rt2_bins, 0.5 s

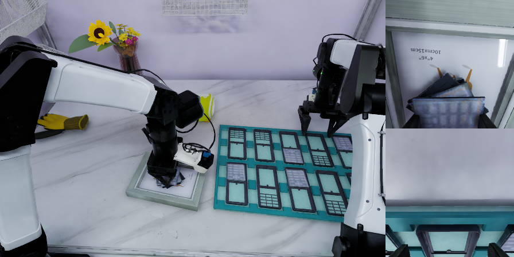R 406 -376 33, -29 3 -96, -9 -100 -1, 69. L 238 61 36, 0 0 -100, -99 13 0, 51. Camera -148 -32 558, 73 5 -68, 5 -100 -2

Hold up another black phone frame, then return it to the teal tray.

0 128 127 125 127 130 128 67 128 133 159 128 128 151 127
